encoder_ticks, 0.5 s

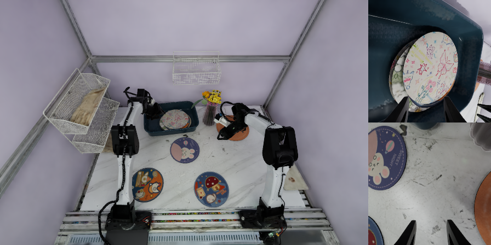R joints 7 118 91 -53 -28 -33, 416 -170 82, 9 48 -87, 69 -66 -30, 39. L joints -2 145 135 -55 33 -25, 577 191 100, 34 -55 -76, 14 -77 62, 41. Camera -131 58 877, 64 -1 -77, -2 -100 0
2127,3394,3084,1446,1730,1671,39,2020,3700,3584,1426,2421,1763,41

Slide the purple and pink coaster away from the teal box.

2127,3394,3084,1446,1730,1671,38,2021,3656,3580,1348,2446,1762,38
